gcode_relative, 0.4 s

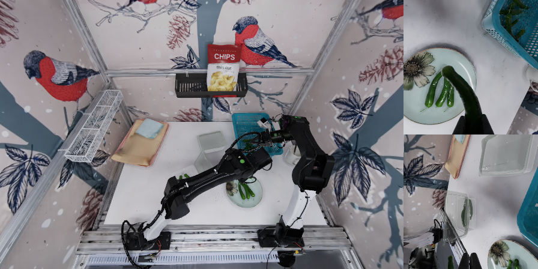R 398 -212 225, 10 89 -45, 22 -46 -86, 0. L 249 -151 202, 43 -27 -86, 45 -76 47, 15. Camera -107 60 898, 64 -1 -77, -2 -100 0

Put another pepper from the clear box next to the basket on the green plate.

T2 G91 G1 X-0.5 Y-20.4 Z-43.0 A0.9 B0.5 C1.0 S13.7
